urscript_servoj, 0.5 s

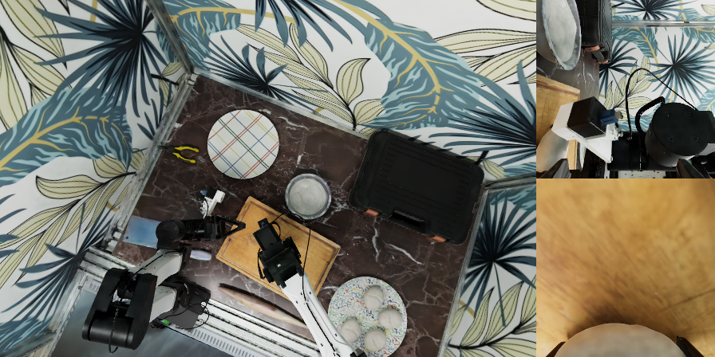R joints 56 131 109 -68 2 5, 248 66 40, 0 1 -100, 78 -63 0, 67. L joints 14 93 12 82 76 -91, 279 204 152, 47 -88 0, 1 0 100, 74. Camera 331 141 909, 14 6 -99, 42 -91 0
servoj([0.9772, 2.2823, 1.9010, -1.1787, 0.0271, 0.0802]) # right
rq_move(68) # right
servoj([0.2432, 1.6269, 0.2041, 1.4387, 1.3209, -1.5877]) # left
rq_move(48) # left

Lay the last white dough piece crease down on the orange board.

servoj([0.9755, 2.2883, 1.9117, -1.1856, 0.0274, 0.0799]) # right
rq_move(15) # right
rq_move(46) # left
